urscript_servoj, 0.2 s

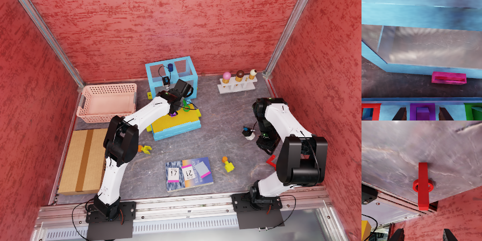R joints -5 89 64 -83 23 -50, 183 -389 117, -32 -38 -87, 75 -66 1, 35. L joints -38 129 109 -39 -33 -43, 485 41 115, 68 17 -71, 24 -97 0, 29. Camera -119 4 887, 53 -1 -85, -6 -100 -2
servoj([-0.0820, 1.5614, 1.1234, -1.4518, 0.4022, -0.8787]) # right
rq_move(155) # right
servoj([-0.6585, 2.2484, 1.9008, -0.6814, -0.5798, -0.7472]) # left
rq_move(172) # left

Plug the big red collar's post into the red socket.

servoj([-0.0906, 1.5598, 1.0928, -1.4150, 0.3976, -0.8862]) # right
rq_move(153) # right
rq_move(169) # left
